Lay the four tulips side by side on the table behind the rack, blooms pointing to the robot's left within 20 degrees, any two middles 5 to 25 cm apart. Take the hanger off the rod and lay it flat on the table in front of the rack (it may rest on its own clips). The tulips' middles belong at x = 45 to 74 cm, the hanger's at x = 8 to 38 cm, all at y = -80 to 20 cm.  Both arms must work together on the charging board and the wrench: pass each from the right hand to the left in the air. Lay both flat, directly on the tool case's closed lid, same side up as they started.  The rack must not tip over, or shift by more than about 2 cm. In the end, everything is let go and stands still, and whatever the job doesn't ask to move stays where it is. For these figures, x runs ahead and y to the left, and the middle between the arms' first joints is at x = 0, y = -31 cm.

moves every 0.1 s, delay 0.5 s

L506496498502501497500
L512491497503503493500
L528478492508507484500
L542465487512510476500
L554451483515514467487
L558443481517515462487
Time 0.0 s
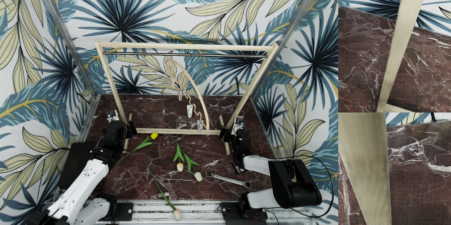C551 R593693378513536592599500486093 L448667365488545589596482522093

L559436480517516460471
L559429479518517460477
L556424476518518460479
L553421474517518459491
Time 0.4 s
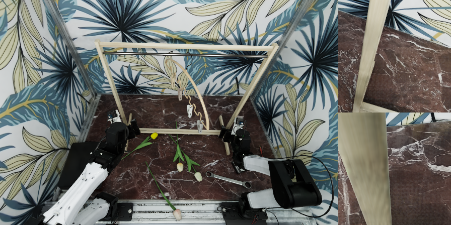C551 R593693378513536592599500486093 L456662362500540592594468514091

L550420471516519459500
L547419470515520459500
L543425471513519463500
L540433472511518467500
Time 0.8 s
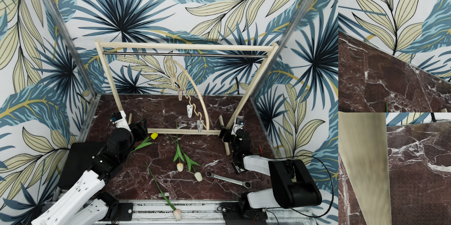C551 R593693378513536592599500486093 L473650356524525594580441495059

L530450478508514477500
L521464483505510484500
L509474490504505490500
L504480493503503493500
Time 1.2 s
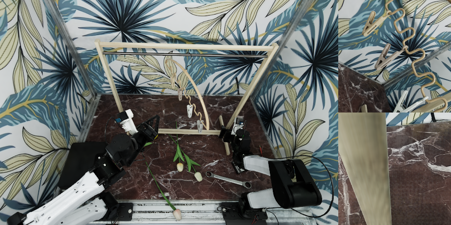C551 R593693378513536592599500486093 L492629347550497587547417470051

L500484496503501495500
L499485497503501495500
L499486497503501496500
L499487498502501496500
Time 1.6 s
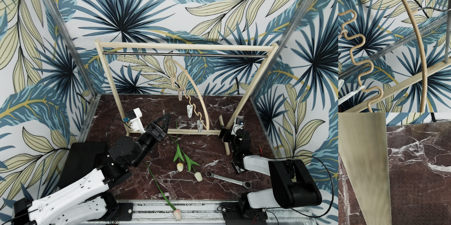C551 R593693378513536592599500486093 L503619341560482578526412461051

L500489498502501497500
L500492498
L501497499
hold
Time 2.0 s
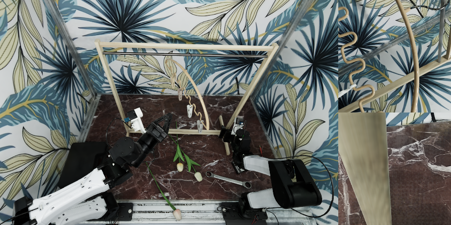C551 R593693378513536592599500486093 L504618341560480578523411460051

hold
hold
hold
hold
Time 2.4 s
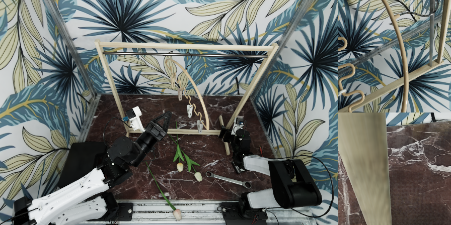C551 R593693378513536592599500486093 L503615340559477577520411458051

L508497504
L515494509501501500500
L534487521502502499500
L547483529504503499500
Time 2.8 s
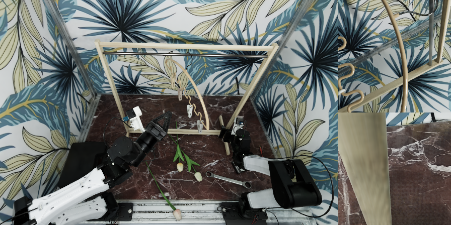C551 R593693378513536592599500486093 L504615340560477577520412458051

L553480538504503499500
L552479542503503499500
L539479539503501499500
L528482537
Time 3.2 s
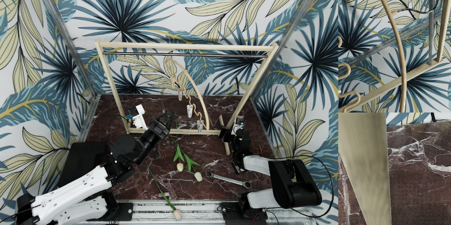C551 R593693378513536592599500486093 L507614342561477576520412458051

L514489527
L507494519
L501499511
L498501507
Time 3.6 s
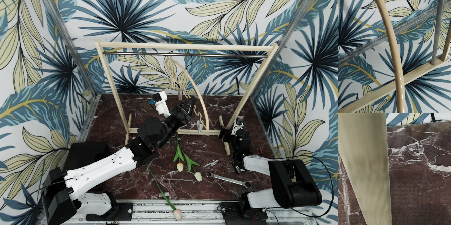C551 R593693378513536592599500486093 L527610354564477573519412456051

L498504506499498501477
L497505506499498501477
L497505507499498501487
L497505506
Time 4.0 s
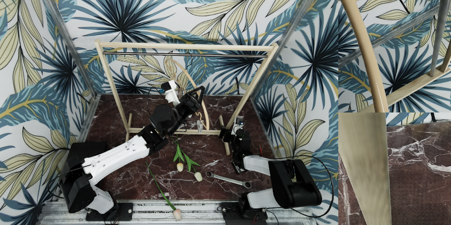C551 R593693378513536592599500486093 L533605362564474572517413454051

L498505506
L499504504
L500504503499499501472
L500503502499499501472
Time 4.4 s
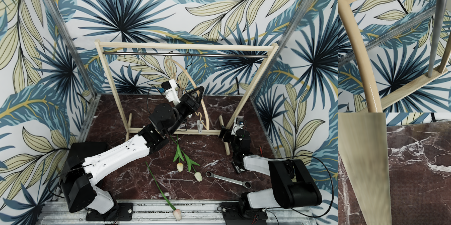C551 R593693378513536592599500486093 L533604362564474572517413454028

L499502501499499500490
L498497500501499499494
L497496499501499499494
L498496499501499499494
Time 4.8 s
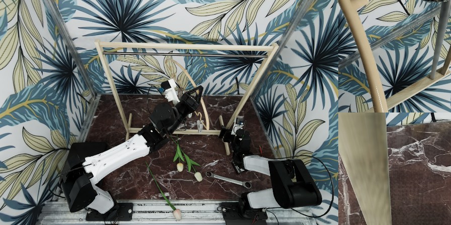C551 R593693378513536592599500486093 L533605363563474573517413454019

L498496499
L498496499
L498496499
L498496499
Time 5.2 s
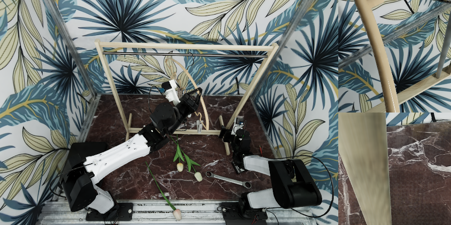C551 R593693378513536592599500486093 L533606364564476573518412455007

L499496499
L499496498
L499496498
L500497498
L500497498
L500497498
L499497498
L499497499
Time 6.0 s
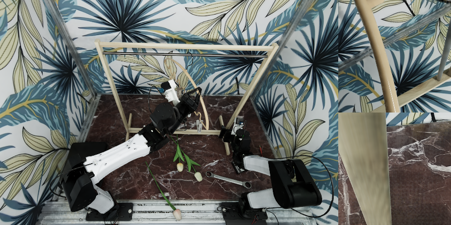C551 R593693378513536592599500486093 L533606364563476574519412456007

L500497499
L500498499
L500498498
L500498499
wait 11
L499499500502500501494
L498499501504500502494
L497500504509501504494
L495503508513500506494
L493507513518500508494
L494514516521500510494
L495513520526501511494
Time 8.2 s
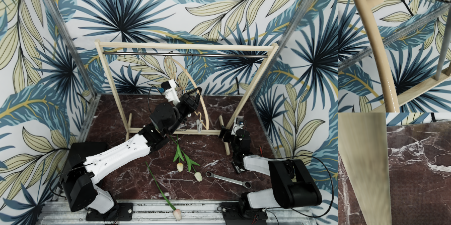C551 R593693378513536592599500486093 L533606364563475574519413455007

L495512522530501512494
L494510524535501514494
L493509524538502515494
L493506524540502516494
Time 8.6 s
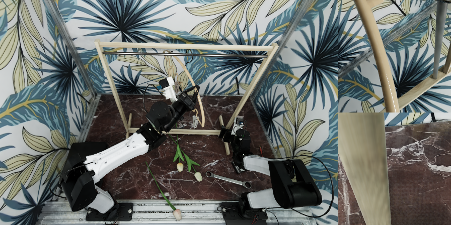C551 R593693378513536592599500486093 L530605366565470570523420444007

L494502524540503516494
L495496522539503516494
L495494520537503515494
L499493508529502512494
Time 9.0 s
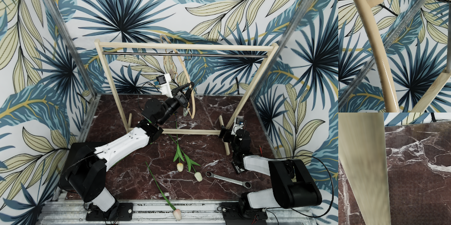C551 R593693378513536592599500486093 L526609375569461561532441426007

L504493497523502509494
L509494484515502504494
L513496477510502502494
L513500479505501500494
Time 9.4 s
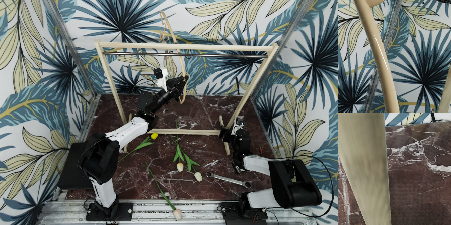C551 R593693378513536592599500486093 L522609386576453545538476411007

L512502481
L506500487
L501498492
L499501498
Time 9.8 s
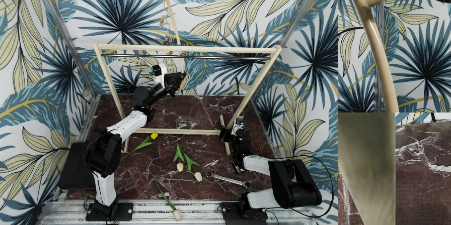C551 R593693378513536592599500486093 L521607387581452534538499408007

L500506501497499500494
L501509503496499501494
L501509503496499501494
L501507504496499500494
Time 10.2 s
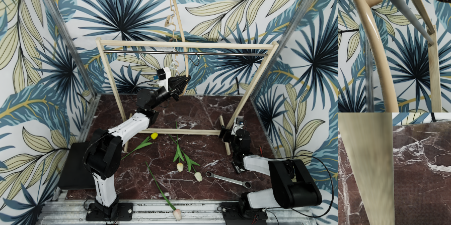C551 R593693378513536592599500486093 L525607382582451530536503407007

L501505503497499500494
L501503503497499500494
L500502503
L500501503
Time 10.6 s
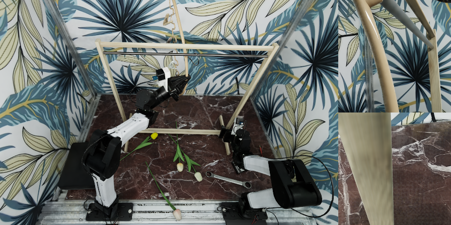C551 R593693378513536592599500486093 L524605381582450529536505407007

L500500502
hold
hold
hold
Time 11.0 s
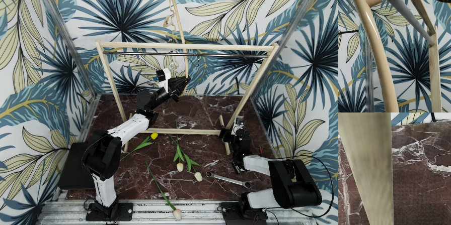C551 R593693378513536592599500486093 L525607381582451530536504407007

hold
hold
hold
R501503499499500500500 L498503498498498497494
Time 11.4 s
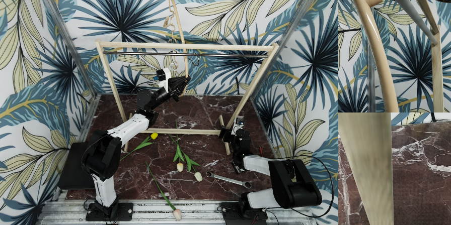C551 R593693378513536592599500486093 L524607382582452532537502407007

R501505498497501500500 L497507496496496494494
R500514486491501499500 L497523486490492491494
R498522475486502499500 L497533478485489488494
R490527454478501498500 L495538462481484487494
R481528438473500497500 L491534453480480486494
R467524433470496496500 L481520441483479488494
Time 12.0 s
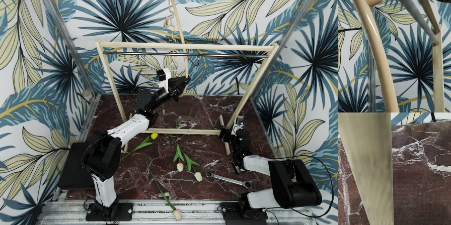C551 R593693378513536592599500486093 L524608381581452533538500408007

R460524432468494495500 L473509436487478490494
R453521436466492494485 L460499436495482492494
R450510443467491493485 L455499438499486495494
R449500448469491493462 L448503447506492498494
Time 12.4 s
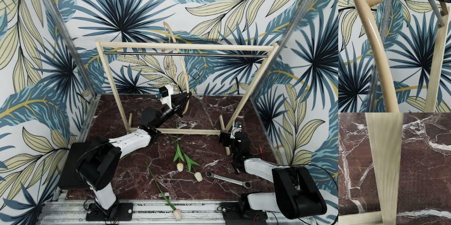C551 R590697370512547588599498487093 L527623371575457550546480413007

R449498448470491492469 L445503451512497499494
R450500446470491490476 L443500461517500500494
R450498445471491489492 L444496467521503500494
R450496444472491489500 L445490483520504501494
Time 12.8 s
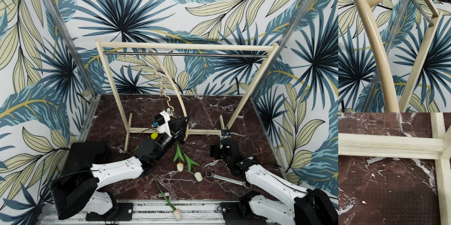C551 R571700352500568573600495505082 L521626344564458564553464424007

R450494443472492489500 L448488493518505503494
R451494441473492488500 L455488502512504507494
R452493440474492488500 L462492507505505510494
R453493439475492487500 L467496508499503513494
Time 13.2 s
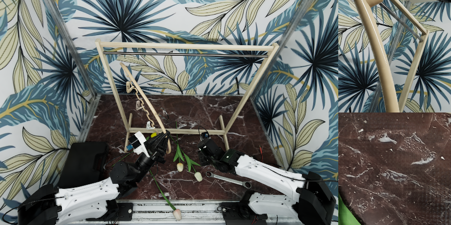C551 R548697338493585552597493525043 L500626329558449563555468423007

R455493438476493487500 L466494506495501514494
R457493442479493488500 L467487498495497513494
R460494446481493488500 L467484494495493513494
R471495460487495491500 L476487496495493510494
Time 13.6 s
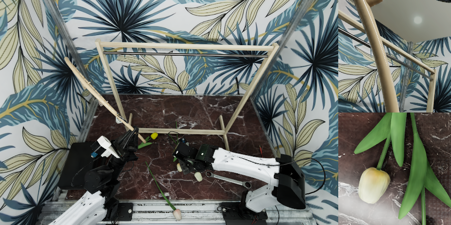C551 R525695323493595529591495540041 L474617328547432556564483425007

R479497473492497493500 L480491500496493507494
R498498485495499494500 L493496501496499504494
R506498492497500494500 L499498502497501502494
R510499495498500494500 L501499504497502501494
